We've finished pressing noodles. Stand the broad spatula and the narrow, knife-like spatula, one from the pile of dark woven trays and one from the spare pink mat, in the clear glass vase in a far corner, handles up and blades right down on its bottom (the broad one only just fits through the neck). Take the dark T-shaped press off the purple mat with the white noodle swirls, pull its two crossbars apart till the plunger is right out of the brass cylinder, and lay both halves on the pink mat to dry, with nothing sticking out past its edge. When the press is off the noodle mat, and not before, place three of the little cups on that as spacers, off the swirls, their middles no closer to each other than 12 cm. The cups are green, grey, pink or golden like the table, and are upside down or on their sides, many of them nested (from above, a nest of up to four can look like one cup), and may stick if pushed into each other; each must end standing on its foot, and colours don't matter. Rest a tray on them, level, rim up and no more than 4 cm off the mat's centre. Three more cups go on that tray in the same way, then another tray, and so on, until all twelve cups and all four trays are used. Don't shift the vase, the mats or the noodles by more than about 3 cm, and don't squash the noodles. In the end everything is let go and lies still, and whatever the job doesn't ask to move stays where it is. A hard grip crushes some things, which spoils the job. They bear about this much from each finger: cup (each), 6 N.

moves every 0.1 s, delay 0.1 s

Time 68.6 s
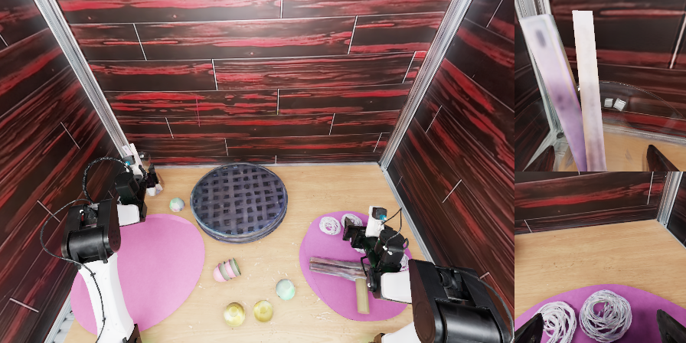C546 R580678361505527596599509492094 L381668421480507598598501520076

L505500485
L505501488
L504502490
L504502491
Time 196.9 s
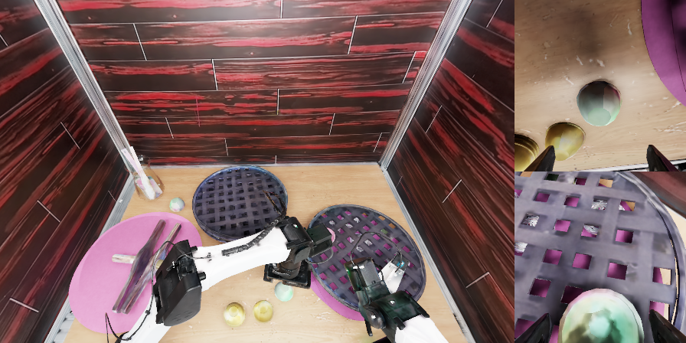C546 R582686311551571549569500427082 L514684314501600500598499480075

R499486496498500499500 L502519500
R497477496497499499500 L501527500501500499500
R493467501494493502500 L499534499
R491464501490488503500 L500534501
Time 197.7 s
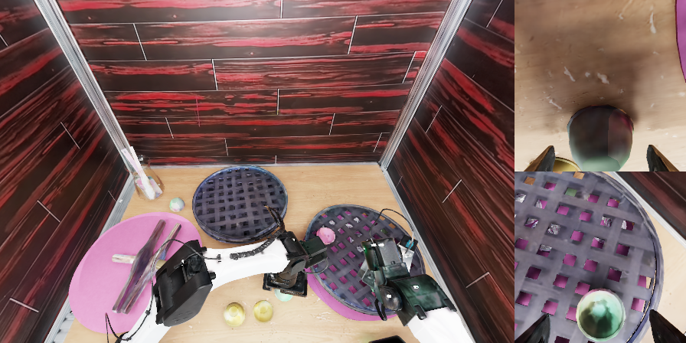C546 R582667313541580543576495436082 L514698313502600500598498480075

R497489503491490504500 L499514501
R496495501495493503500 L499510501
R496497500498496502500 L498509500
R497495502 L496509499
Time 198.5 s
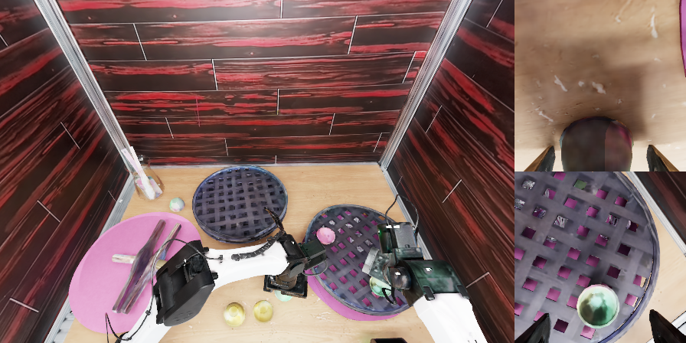C546 R581664313535585539582493443082 L514701313503600500598497480067

R500498502 L497504499499500502490
L498502500
L498502500
L498502500
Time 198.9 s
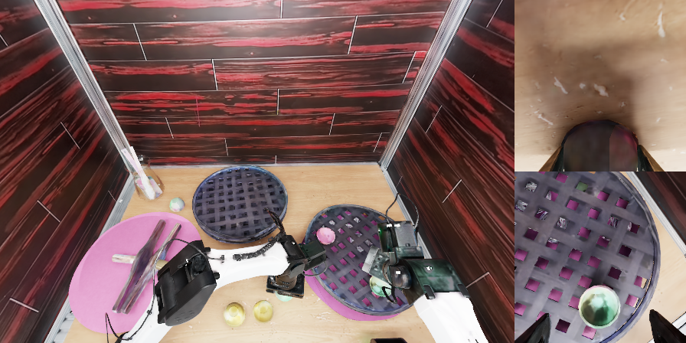C546 R581664313534585540582493443082 L514701313502600500598498480058

L498502500
L498502500
L498502500
L498502499
L498502499
L498502499
L498502499
L499502499
L499502499
L498502499
L498501499
L499501499
L499501499
L499502499
L499501499
L498499499
L497497498
R499501500 L496491498499500502500
R498501500500499501500 L495485497
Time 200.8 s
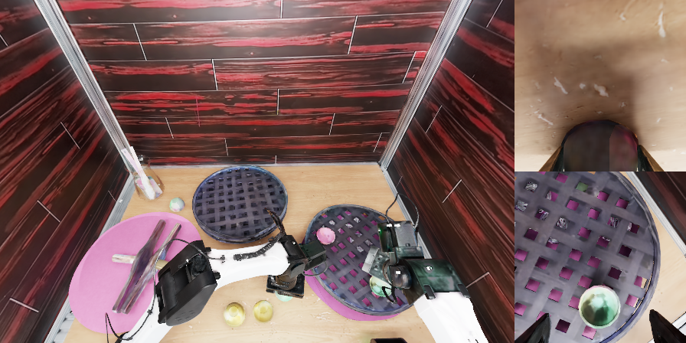C546 R581664313534585540582493443082 L514701313501600500598499480058

R486503504497495508494 L498476499500500501500
R474504507494491514494 L504467502502501498500
R452502516488484527500 L511456511507502490500
R434501520483478537500 L514449516511503484500
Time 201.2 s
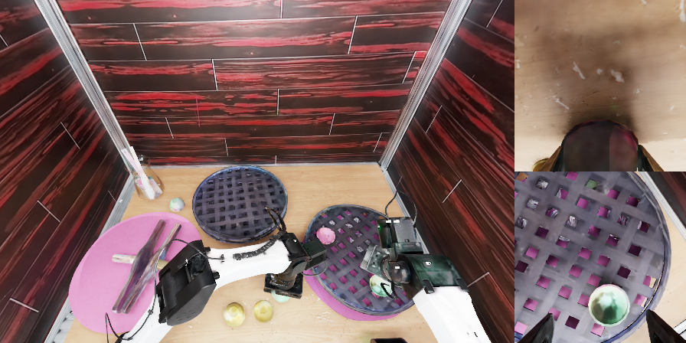C546 R576663317523589539585501447077 L512698313497600498598503480058

R420498525481475547500 L514441527521505472500
R412496525480474553500 L517430537531506460500
R409491525481475557500 L515424548541505451500
R408485525483476560500 L519422557548504445500
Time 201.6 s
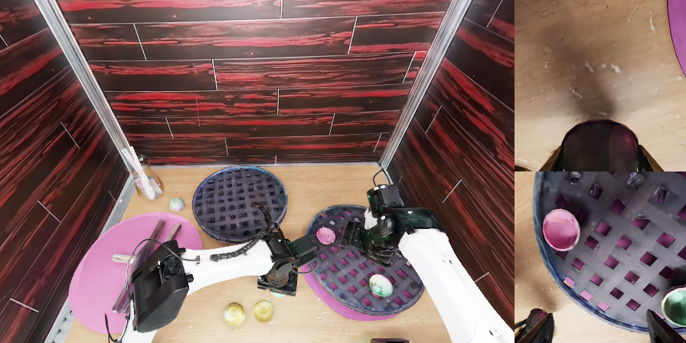C546 R555663331474594522587532463077 L508689316517598513596487474058

R410482524483478561500 L521422561553502444500
R411479524483480562500 L521419561556500444500
R419479522484483558500 L518410560559498443500
R425480520485485553500 L511401558563495442500
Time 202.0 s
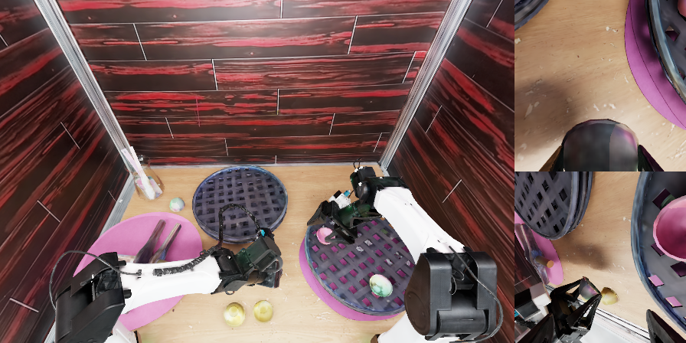C546 R532662344427568500565569468077 L505685326549576543586465463058

R443482512489489541500 L505403556562493444500
R459484507491493530500 L500406554561491446500
R476484499494496520500 L501413552554491452500
R486485496496498514500 L502425550547491458500
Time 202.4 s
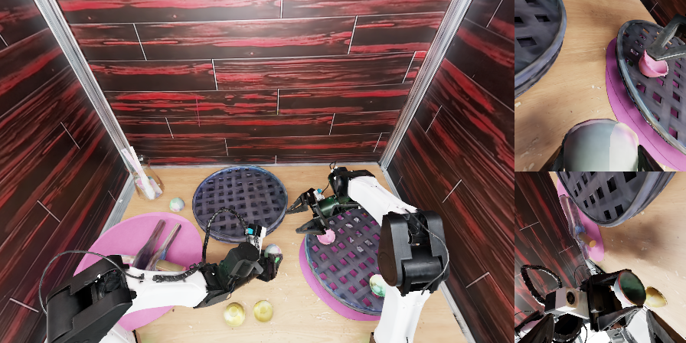C546 R520661350412546490546583468077 L507679335564548561577456454058

R491489493496498510500 L502430541538492465500
R493493492496499507500 L505429533531494470500
R494494493496499506500 L505426520525497475500
R494495493496499506500 L505428511520499479500
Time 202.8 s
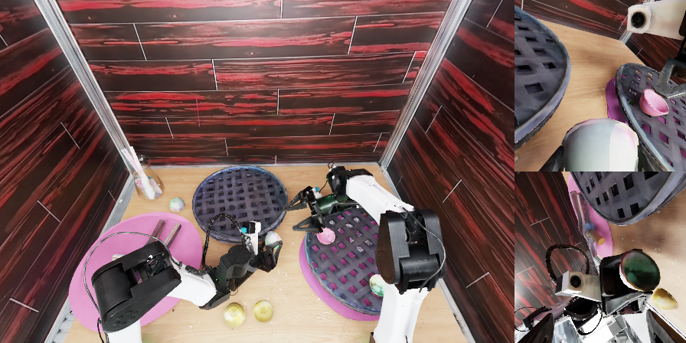C546 R518659351409540489541585468077 L508678346566520573572453448058

R495496493496499505500 L504436508517499482500
R497499494497499503500 L503444506514499485500
R499501495497499502500 L502449506512499487500
R500503497 L502452505511500487500
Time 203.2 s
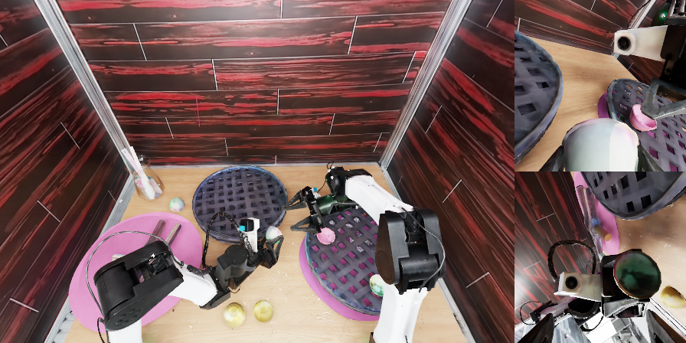C546 R517657350407536488538587467077 L508673347566513574570453446058

R500504498 L501455504510500488500
R501504499 L500462503509500490500
R501502500 L500470501507500492500
L501482500504501495500
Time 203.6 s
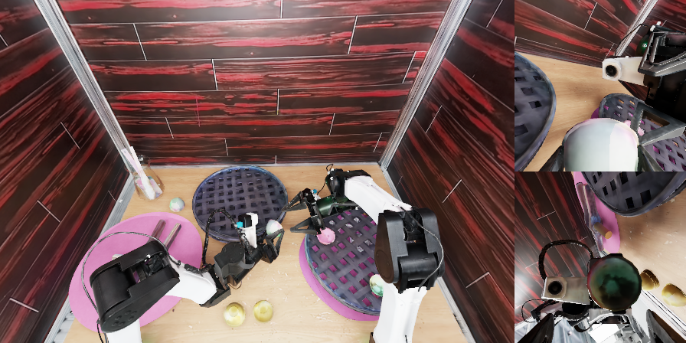C546 R517658349407535487537586466077 L509663348566502575566451443058

L501494499
hold
L500503499
L500503499
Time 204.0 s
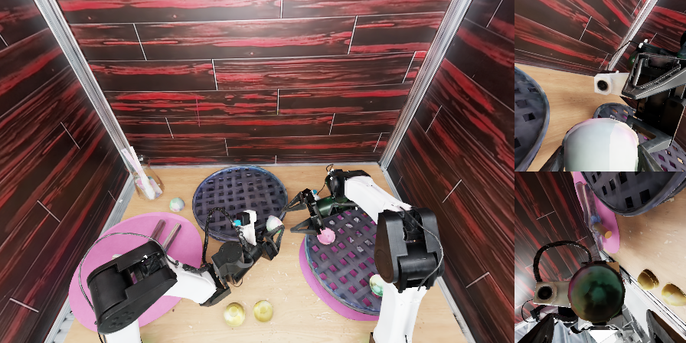C546 R517658349407535487537586466077 L509661348566499575564450442058

L500503499
L500503499
L500503499
L500503499
L500503499
L500503500
L500503500
L500503500
L500503500
L500503500
L500502500
L500502500
hold
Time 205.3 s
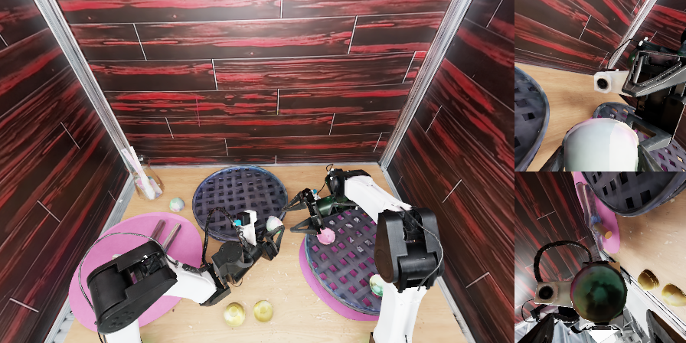C546 R517658349407535487537586466077 L509661348567500575565450442058

hold
R496501501500501499500
R491502502499502499500
R483504501
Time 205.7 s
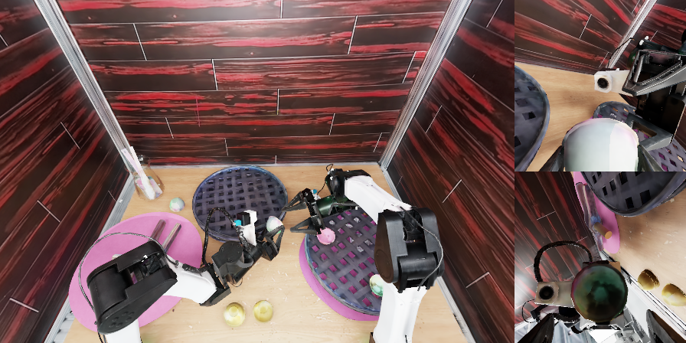C546 R516658350407535487538586465077 L509662348567500575565450442058

R475505498500502499500
R473504494502501500500
R474500495504500500500
R481496498506501501500
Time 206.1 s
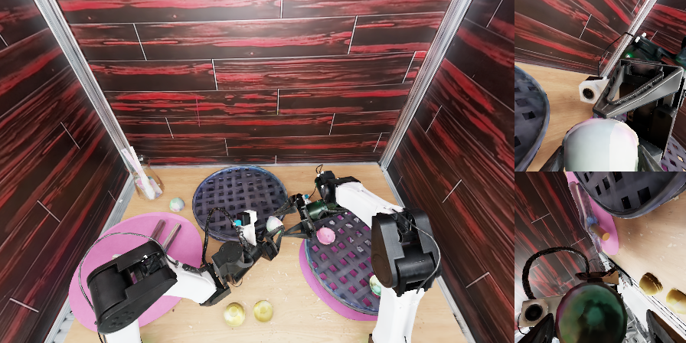C546 R508663348408536485539584462077 L509662348567500575565450442058

R487496499505501501500
R494495499504501501500
R497493500504501501500
R498492499504501501500
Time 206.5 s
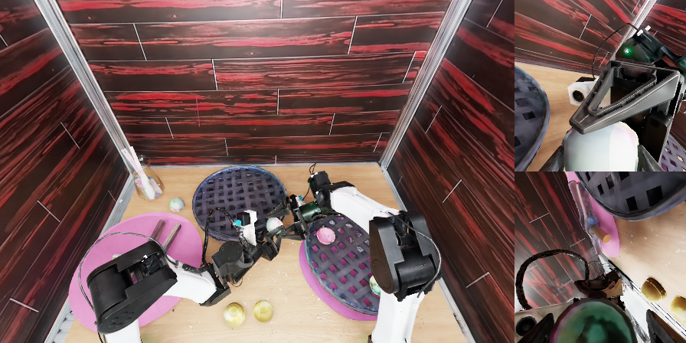C546 R506664348408536486539585464077 L509662348567500575565450442058

R499492498503501500500
R499493497503500500500
R499492497503500500500
R499493497503500501480
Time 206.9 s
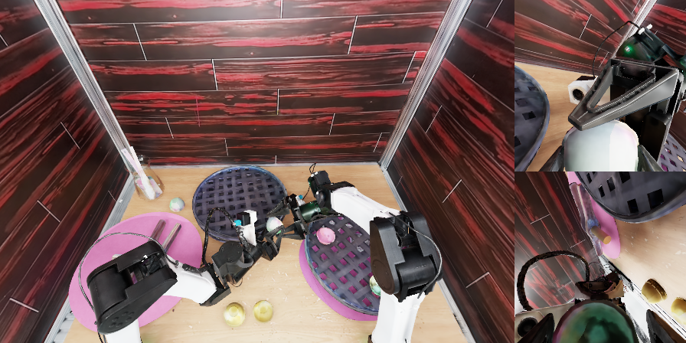C546 R505663348408536487539585465077 L509662348567500575565450442058

R499496498502500501480
R499499500501500500489
hold
hold
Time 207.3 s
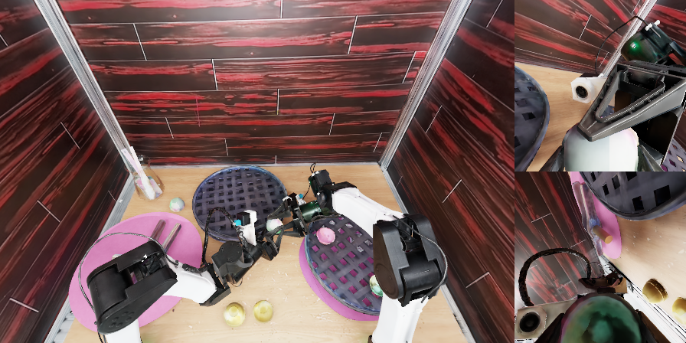C546 R505662347408537488539586466058 L509661348567499575564450442058

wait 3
R499500500 L500501500500500500518
L500501500500500500518
R501500501 L499501499500499500510
R503501502 L498501498
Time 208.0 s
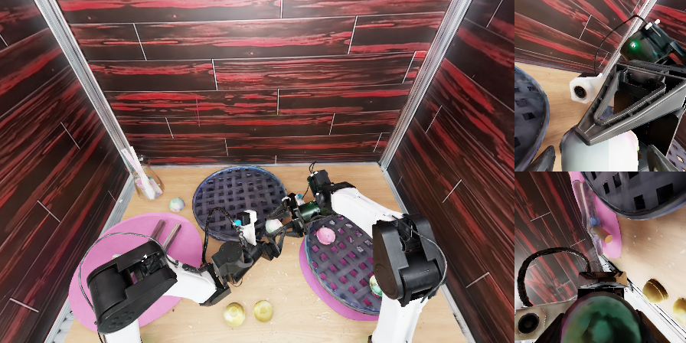C546 R505662347408537487539586467058 L509661348567499575564450442076

R510502507502500499500 L493503492500500502500
R515503512505500498500 L489504486499500504500
R534505518513503493500 L479508478494502516500
R552512521519507487500 L471510474489503527500
